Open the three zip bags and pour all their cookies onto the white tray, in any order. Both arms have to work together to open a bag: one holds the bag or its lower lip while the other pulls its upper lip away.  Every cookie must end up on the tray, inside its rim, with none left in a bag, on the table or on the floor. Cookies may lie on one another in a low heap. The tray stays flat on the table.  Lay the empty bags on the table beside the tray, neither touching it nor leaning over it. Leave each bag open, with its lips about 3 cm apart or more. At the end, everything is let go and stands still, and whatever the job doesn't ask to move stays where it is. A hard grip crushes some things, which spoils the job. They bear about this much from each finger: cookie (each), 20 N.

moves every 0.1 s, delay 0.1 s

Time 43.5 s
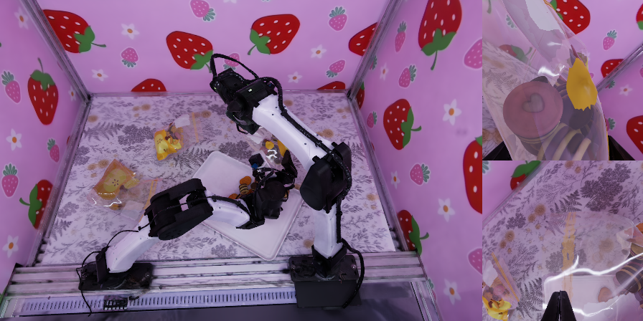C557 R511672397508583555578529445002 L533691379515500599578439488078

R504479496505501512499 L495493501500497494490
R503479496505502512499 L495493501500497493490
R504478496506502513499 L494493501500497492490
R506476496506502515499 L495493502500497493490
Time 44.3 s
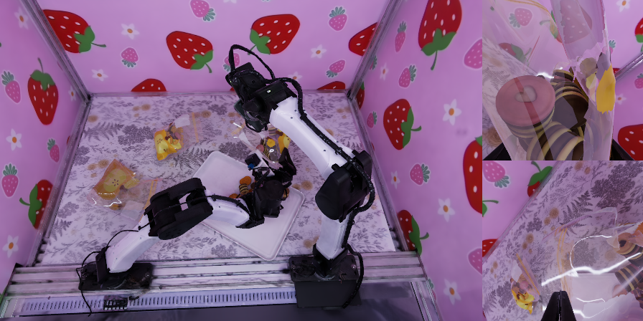C557 R513665397496579561571545446002 L532689380513498599571430490077

R505498495 L503501497500501509490
R505499495 L504501497500502508490
R505499495 L504501497500502508490
R504499495 L503501498500502506490
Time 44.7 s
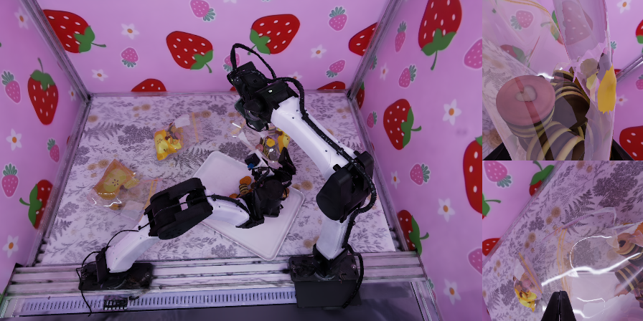C557 R513664397494579560570547446002 L532689380512498599572432490077

R503499496 L502501499500501505490
R501499497 L501501500500501504490
R501499498
R500499498
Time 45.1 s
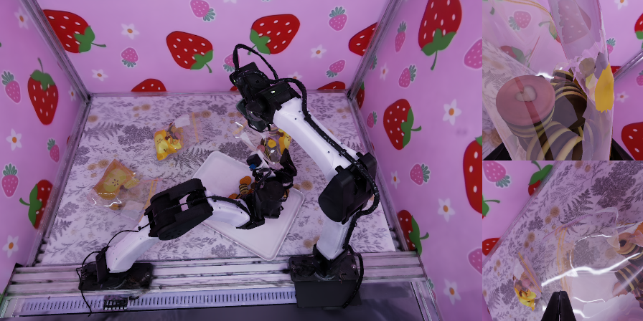C557 R514664397494580560570547445002 L532689379513498599574434489077

R500499499
hold
hold
hold
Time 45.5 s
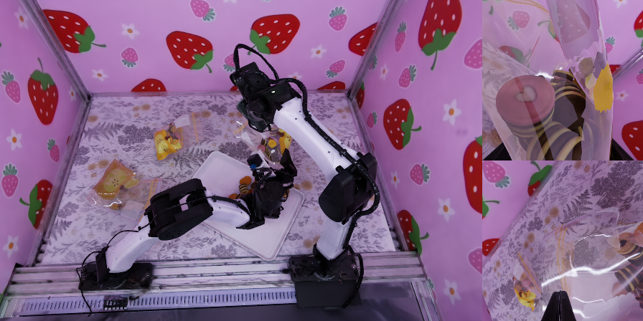C557 R514664397494580560569547445002 L533689379514498599575435489077

hold
hold
hold
L499501501500500500517
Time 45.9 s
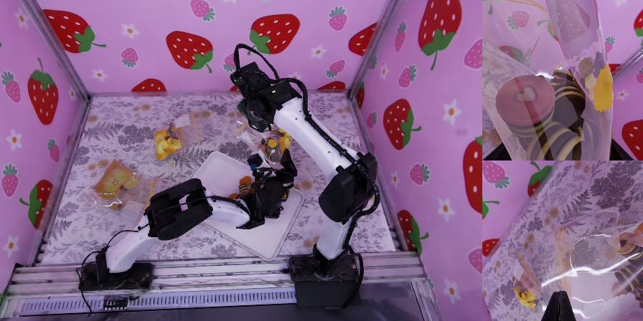C557 R514664397494580560569547445002 L533689379514498599575435489077

L499501501500500500517
L499501501500500500515
R499498501 L501498498
R498498502502496498499 L503497495500501496500
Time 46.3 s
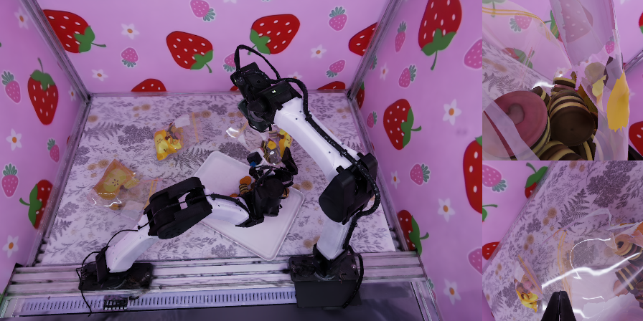C557 R515664396495580559566548442002 L532690381513500599577438490092

R498498502502496498499 L503498495500501496500
R498498502502496498499 L500498481500501496500
R499498502502497498499 L497498467500501497500
R499499502501498498499 L494499455
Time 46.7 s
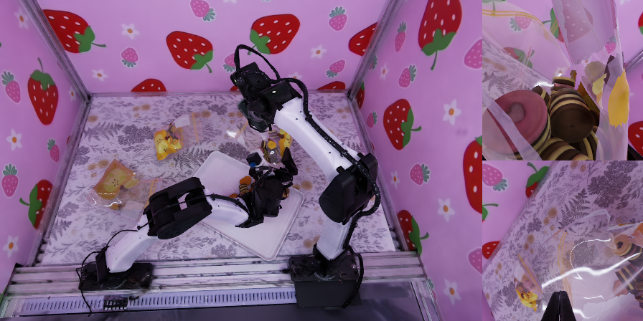C557 R515664396494580560567547443002 L531690379513500599577437490092

L496497464501499496500
R499501502 L493495467501498495500
R498501501 L489495467501497496500
R498501501 L485497462501497497500
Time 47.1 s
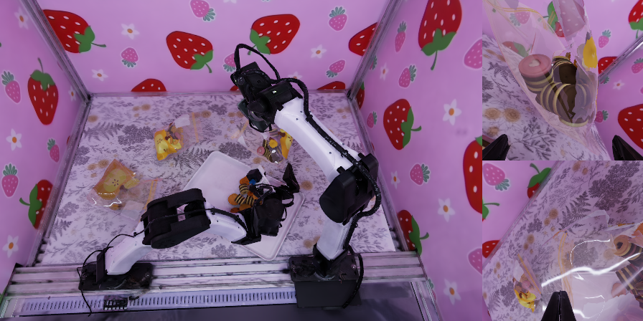C557 R515664396495579561569547444002 L530692365515500599577437488092

R498501501 L489495469501498497500
R500506494502496499499 L488497468501498497500
R502511486503491496499 L482500469500498497500
R504514479504487494499 L477503465500497498500
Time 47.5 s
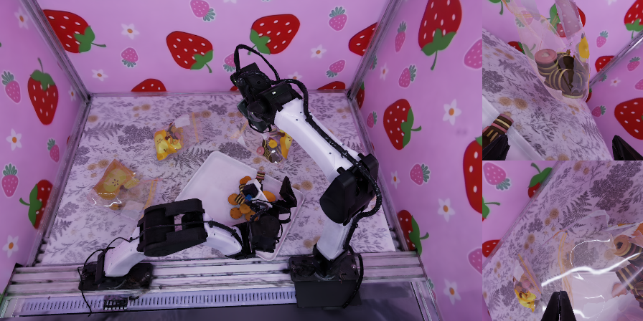C557 R515666394495579561571546447002 L527692353515499599577437488092

R502505486504489495499 L484500474500498497500
R501504485507486495499 L481499482498498498494
R501509481509483493499 L473500490495498500494
R504519471509479490499 L465500501492498502489
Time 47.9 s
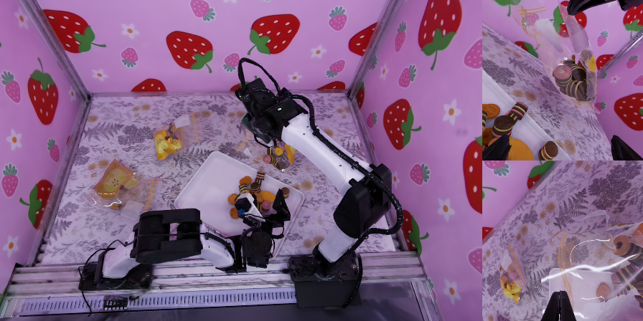C557 R517670387491577563580543459002 L521693345515501599577437489087

R504517469510477489499 L466502507490499503492
R502513473511476489499 L467507515489500505488
R500513474512475489499 L467516520488500509492
R499512478511478490499 L466520524486501511481
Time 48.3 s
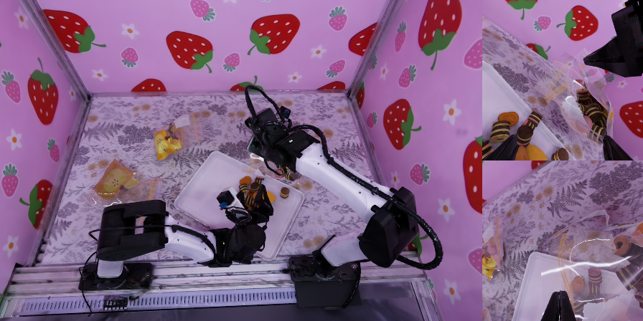C557 R521678375485574566592535482002 L510689348514510599577436496072

R499511481509480491499 L466519524485503512485
R498509485508482492499 L465517524484503511492
R497505491506486495499 L475516516487503509500
R497507488506486495499 L477516516486504509487
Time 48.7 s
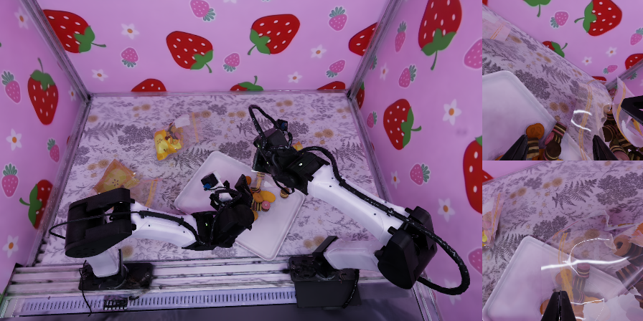C557 R523681369481571568596528499002 L499689356512522597581441503057

R496509485506485495499 L475517518485504510487
R497513480506483494499 L469516523484504511493
R497509486504487496499 L477512518488503509500
R496508487504487496499 L481514518487504510492
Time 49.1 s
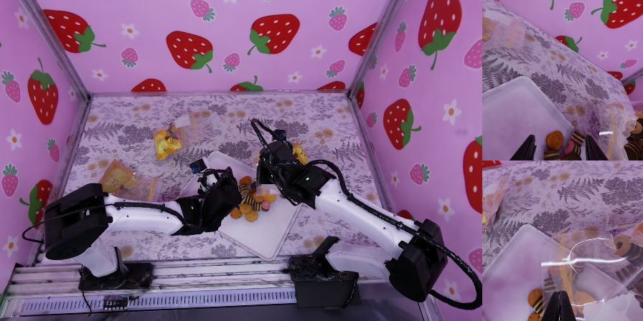C557 R524685362476569568597520514002 L488690365510535593583446511044

R496510486505486495499 L482516521485505511492
R497514480505483494499 L478513528484505511500
R497510486504487496499 L486504522488504507500
R495509488505488495499 L493499523489505506500
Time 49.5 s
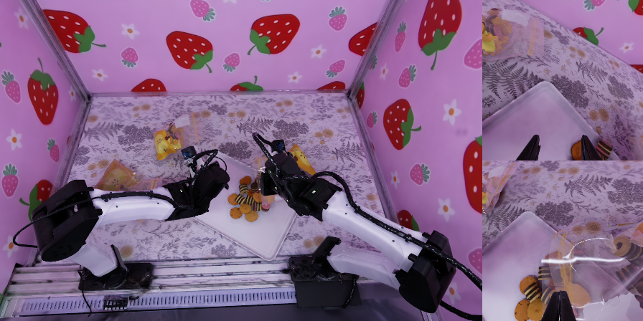C557 R525688358472568568596515525002 L480694371507548588588455517037

R492510489506489493499 L495501526488506507500
R493514486506489491499 L490501535486505508500
R497510492505493493499 L491506528488504508500
R498508497507497492499 L495513526486505509500
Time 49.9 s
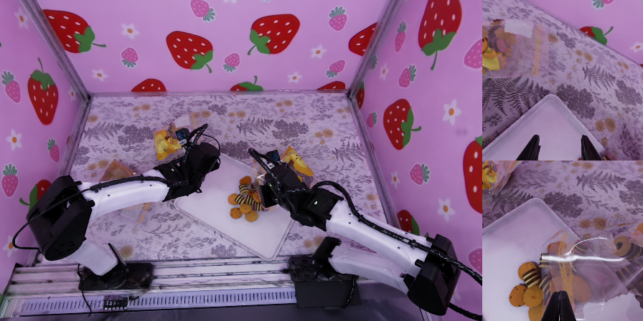C557 R524693352468567567592506538002 L474690383507557582589459521037

R496509500509499491499 L496517527484506510500
R494512498510500489499 L494514536483506510500
R497511501508501491499 L492512529487504508500
R499509503509503490499 L492514527486505509500
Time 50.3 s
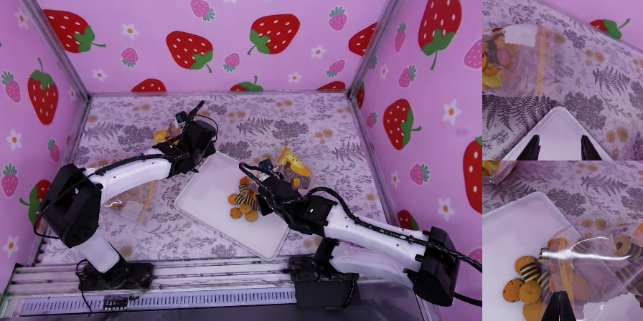C557 R522696349472565570590494542002 L471690394505567574592467524037

R499508504511505489499 L492516527485505510500
R497508502510504489499 L495514529486504509500
R499507502510505488499 L489514533485503509500
R501503502511506488499 L487515532483504509500
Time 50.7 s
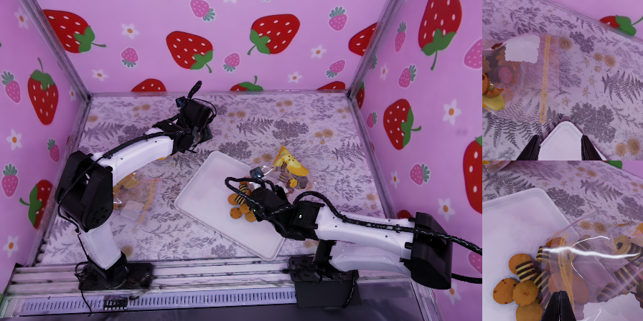C557 R520698349478561576589480542002 L468691403502575567594476524037

R503501503509506492499 L492515522486504508500
R503500503509506492499 L490517521485503508500
R503499503509506492499 L490519520484503509500
R502500502508505493499 L494517518487503507500
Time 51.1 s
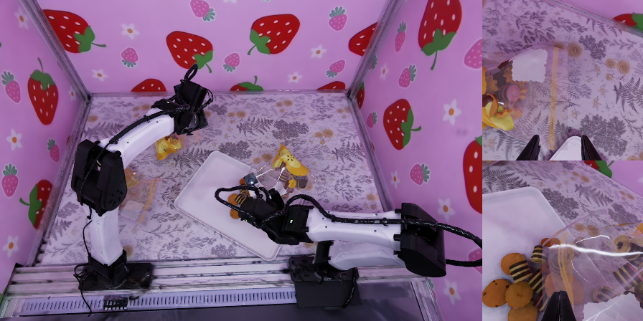C557 R519699348484557580587470539002 L465690412499580559595482525037

R501499502508505493499 L494519508490502505500
R501497502509506493499 L494521496491502505500
R501498501509506491499 L499516497494502503500
R502498501509505490499 L502514500496501502500
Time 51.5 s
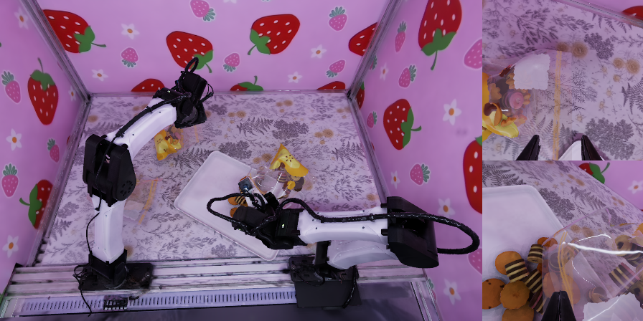C557 R518700347489552585584459536002 L463692414497585553596487525037

R504499501509505490499 L503512502497501501500
R505499501509505489499 L502511503
R505500500509505489499 L501508502
R505501499509505489499 L501503501
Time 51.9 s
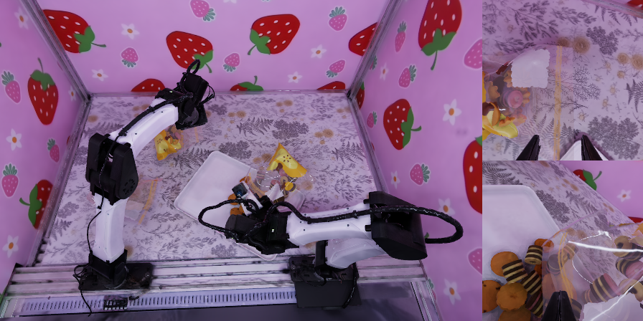C557 R517700346495547588581450531002 L463695415497586551596489524037

R506502499509505489499
R507502499509505488499 L500498501
R507502499509504489499
R506502499508504489499
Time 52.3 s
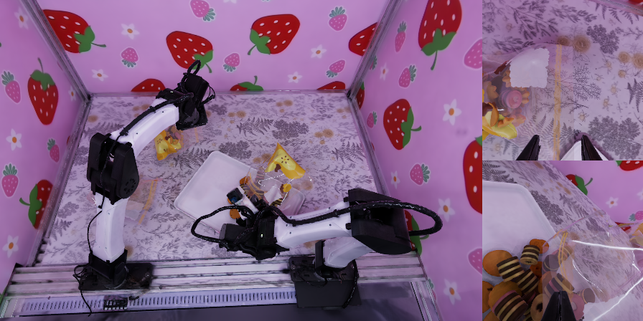C557 R516701345499540591577442526002 L463695415497586551596489524037

R507503498508504488499
R506504498508504487499
R507504498508503487499
R508504498509503486499
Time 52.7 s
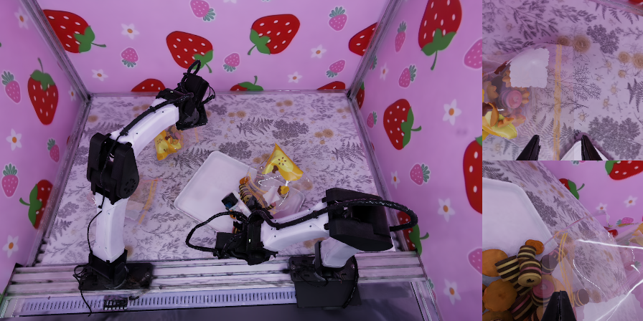C557 R515702344505532595572433519002 L463695415497586551596489524037

R508503498509503486499
R507503498509503485499
R506499497509503485499
R505496496510502484499
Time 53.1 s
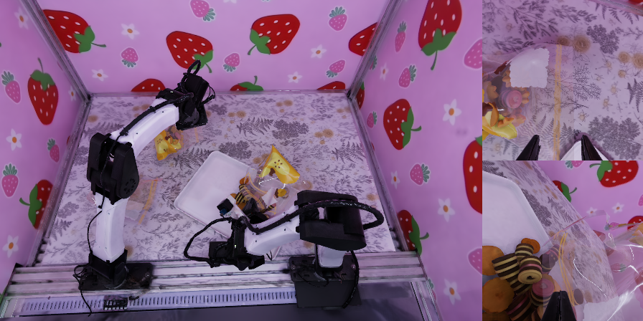C557 R514704344510524597565425512002 L463695415497586551596489524037

R507495497508502487499
R508493497507502487499
R509490498506502487499
R505490497506501485499
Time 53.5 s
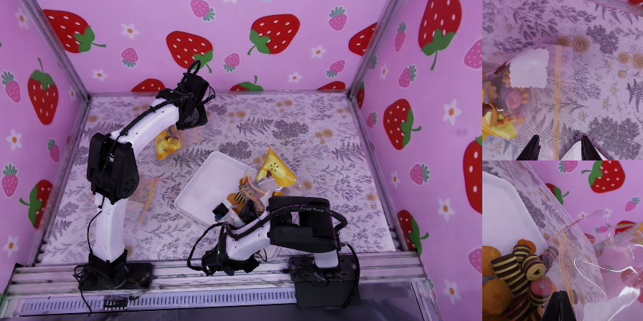C557 R512703343513517598561421506002 L463695415497586551596489524037

R507492497505501486499
R509493498504501487499
R510494499502501489499
R509495500501500490499
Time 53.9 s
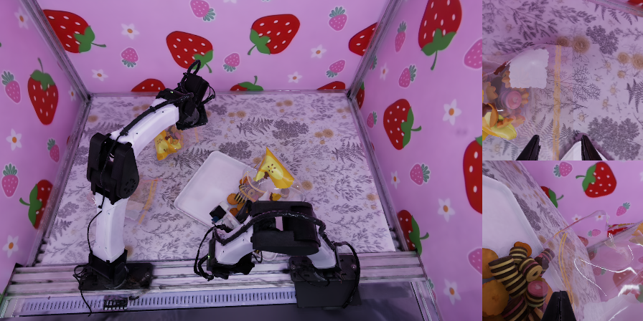C557 R512702342514512598558419502002 L463695415497586551596489524037

R508496500501500490499
R508497500501500490499
R508498500500500490499
R506498500500500491499
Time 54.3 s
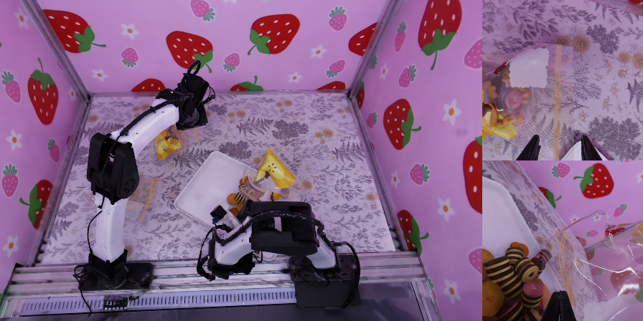C557 R513701342514511598556417501002 L463695415497586551596489524037

R505498500500501493499
R504499500500501494499
R503500500500501497499
hold
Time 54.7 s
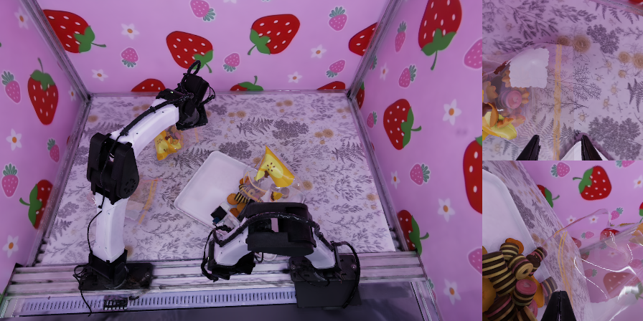C557 R514701342515510598551414501002 L463695415497586551596489524037

hold
hold
hold
hold
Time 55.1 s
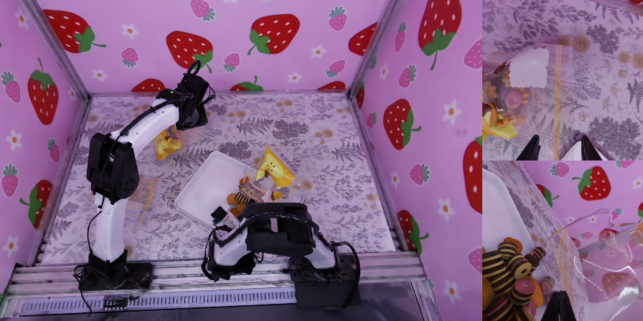C557 R514701342515509598550414501002 L463695415497586551596489524037

hold
R494497495498500502499 L501512507
R487493491497500504499 L501525515501499499500
R482485487495500507499 L501533519
R482478486493500508499 L501541521500500499500
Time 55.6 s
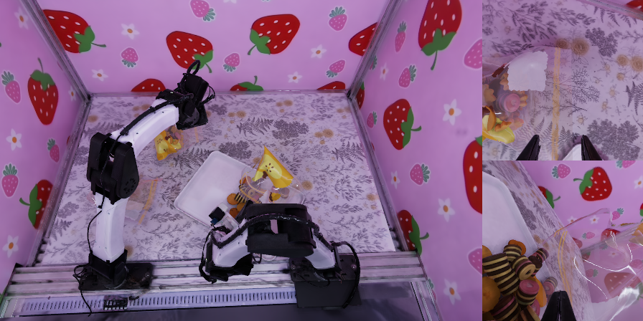C557 R510700340513512598554416503002 L463697417498585553596487525037

R497479497490501510499 L502541518
R509483507488502510499 L503536516
R519492517487502510499 L505523512
R520501522486502510499 L504515508
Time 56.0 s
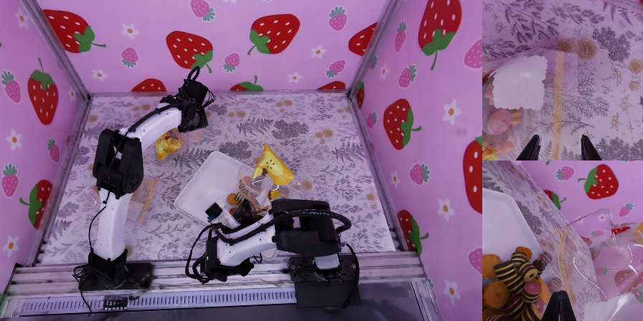C557 R512692340512522597564423510002 L463706422498585552596487525037

R518508525486502510499 L504511505
R513508526486500511499 L503509504
R512507529486499513499 L503510503
R512504531487499515499 L502510503
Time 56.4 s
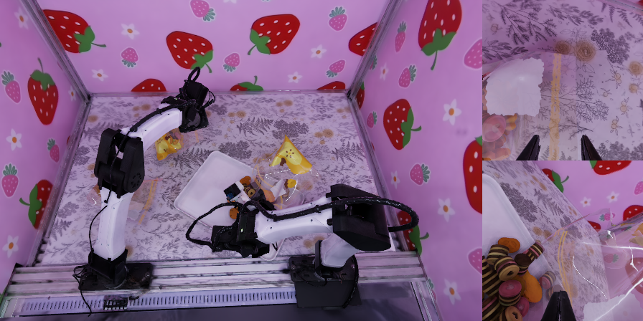C557 R522694348516535592569429515002 L463707422498585553596486525037

R506501528489498514499 L502509502
R505499529490497515499 L501505502
R507498530489496515499 L501500502
R510496531490497516499
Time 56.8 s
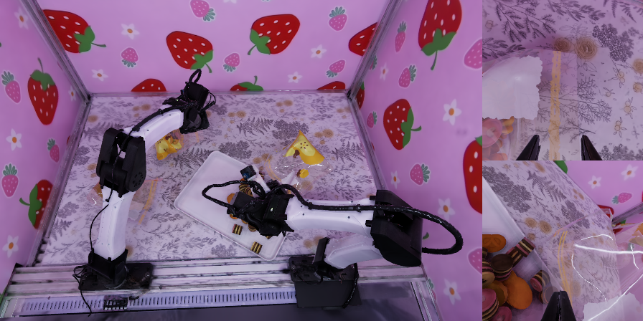C557 R532695358518551584578440520002 L463709423498585552596487524037

R509495532491497517499
R508497533492496518499
R507497533493496518499
R506494535494495519499
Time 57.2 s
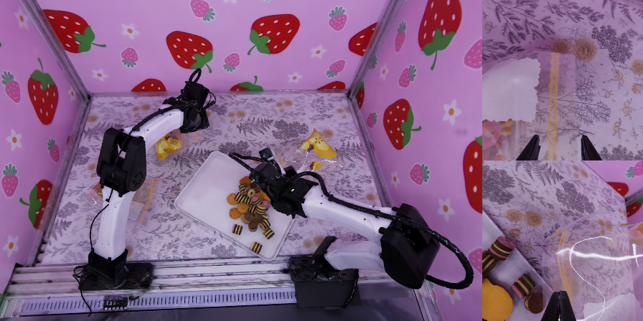C557 R541697365518564575585451521002 L463709423498585552596487524037

R505491538496495520499
R504488541498496520499
R504491543499496520499
R505495544499496519499
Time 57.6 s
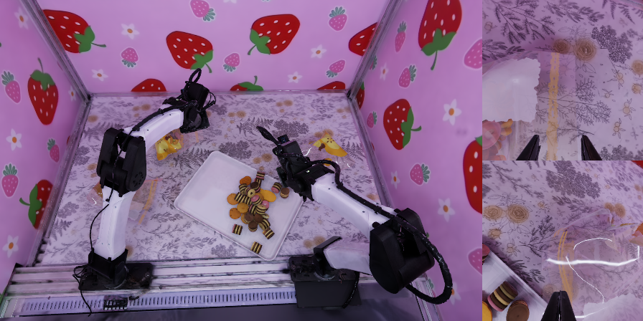C557 R551701374512577563593469521002 L463709423498585552596487524037

R507496544500497519499
R499490537504495515499
R497489535507495513499
R498489534508495511499
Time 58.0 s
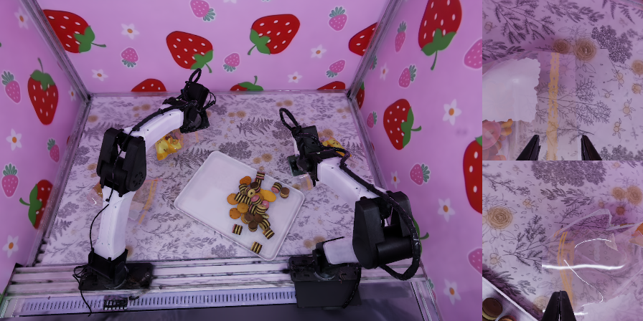C557 R557705380506584554597482518002 L463709423498585552596487524037

R501490536508497510499
R504490535508498509499
R501487533509497508499
R500485531510496507499
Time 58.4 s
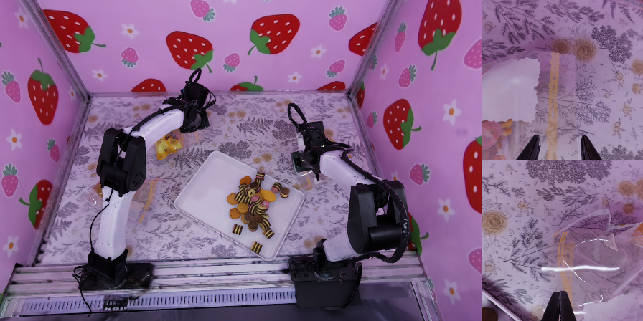C557 R559709384500587549598491517002 L463709423498585552596487524037

R497483528511496505499
R496485525511496504499
R494489523511496503499
R494492522511496503499
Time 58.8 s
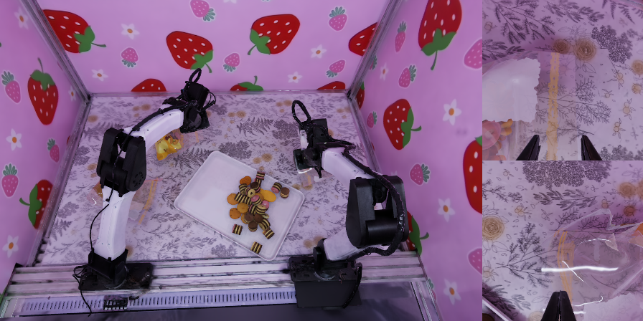C557 R560709386498587550598493517002 L463709423498585552596487524037

R495495521510496502499
R495496519510496502499
R495495517509496502499
R495495515508496502499
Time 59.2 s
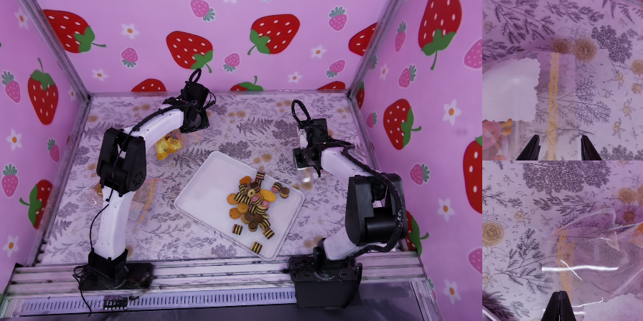C557 R560709388498586552598492517002 L463709423498585552596487524037

R495494514508496503499
R495494514508496503499
R495494514508497503499
R495494513507497502499
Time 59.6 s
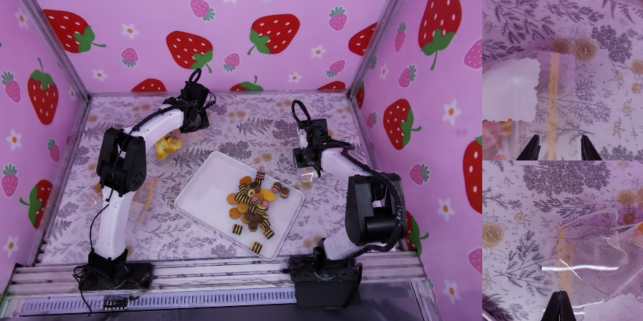C557 R560709388497585553598493518002 L463709423498585552596487524037

R496494511506498502499
R497495508505498501499
R499495505503499500499
R501496504
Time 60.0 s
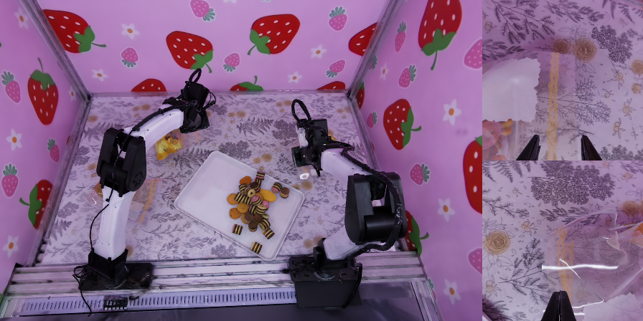C557 R558709390493582556598495520002 L463709423498585552596487524037

R502497502
R503497502
R502497502
R502498502
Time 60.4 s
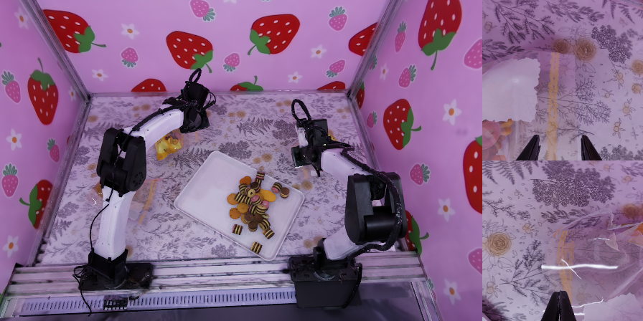C557 R558709391493582556598494521002 L463709423498585552596487524037

R502497502
R501498501
R501497501
R501498501
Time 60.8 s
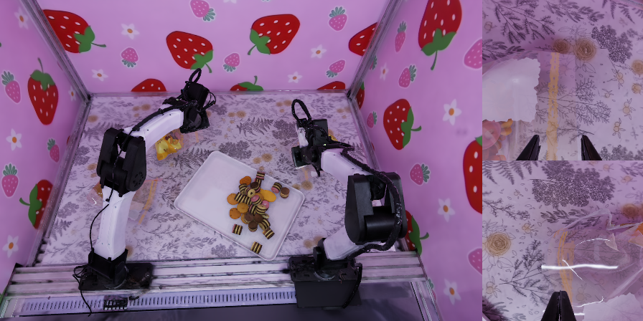C557 R558709391493582556598494520002 L463709423498585552596487524037

R501498501
R501498501
hold
hold
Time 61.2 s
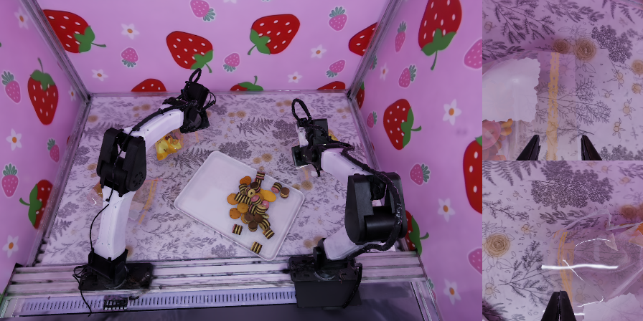C557 R558708391493582557598494520002 L463709423498585552596487524037

hold
hold
hold
R500500499500500500529 L500500500500500500463
R500500499500500500529 L500500500500500500463
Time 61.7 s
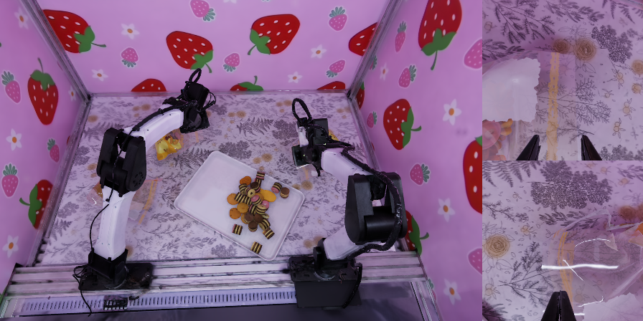C557 R558708391494582557598494520011 L463709423498586552596487524014

R500500499500500500519 L500499501501500500486
hold
hold
hold
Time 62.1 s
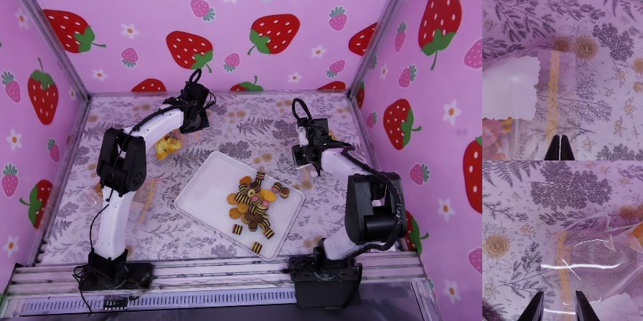C557 R558708391494582557598494520030 L463709423498586552596488524002

R500486492 L501487500
R500472485 L502475500
R495466483502499499500 L507463494502502500498
R489466485503498497500 L512453490503503500498
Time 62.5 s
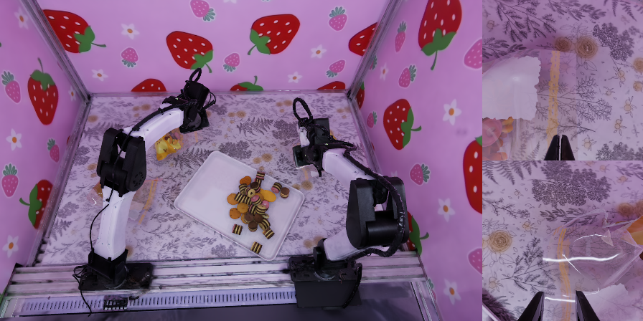C557 R559702389494581558598493520030 L463707422498586551596488524002

R488479487501498496500 L512452488504504501498
R477491489501496492508 L515442486506505501498
R470496492504495489508 L516433486508505501498
R466496495506495488500 L514427486509505500498
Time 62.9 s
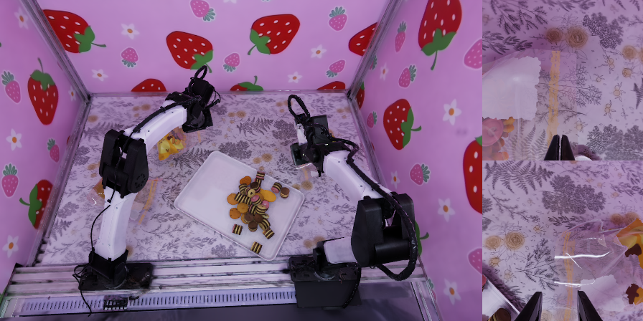C557 R554697386496580560596487524035 L468703418499588547597490520002

R467496496508496488505 L513421485511505500498
R469497498510498487505 L511419483511505501498
R470498499510498487500 L509422483511505502498
R468499500511498486506 L503436489510503502498
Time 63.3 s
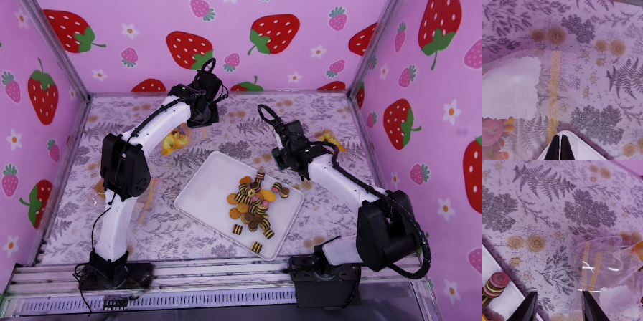C557 R540694384499575566590472533041 L475691414503587549598489514002

R466501501511497485506 L495451493509501502498
R470502502510498487500 L489462497508500502499
R469499503511498487506 L489465500508499502499
R467495505512497486506 L490464502509499501499
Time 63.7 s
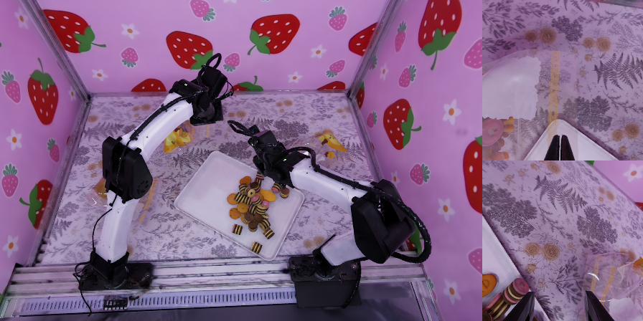C557 R528695382504569572582457538048 L478686411504587549599490511002

R467492505512497488500 L490463502510499501499
R464490505513496487506 L492464503509499500499
R463490505514496486506 L494470503508499499499
R465492504512496487500 L497483503505500500499
